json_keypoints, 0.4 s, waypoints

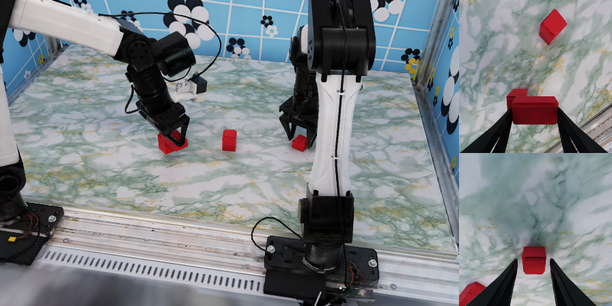R 343 -250 25, -1 1 -100, -45 -89 0, 48. L 234 33 83, 18 -19 -97, -67 -74 2, 62. Camera -537 -229 687, 76 13 -63, 17 -98 0
{"right": {"points": [344.1, -250.7, 145.3, 358.5, -219.8, 25.4, 328.1, -280.3, 25.2]}, "left": {"points": [211.6, 55.7, 199.2, 205.9, 2.9, 84.0, 261.3, 63.6, 82.8]}}

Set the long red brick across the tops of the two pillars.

{"right": {"points": [343.8, -250.8, 145.1, 358.2, -219.9, 25.2, 327.8, -280.3, 25.0]}, "left": {"points": [252.3, -0.4, 212.3, 275.9, -32.4, 97.2, 290.3, 6.3, 96.8]}}
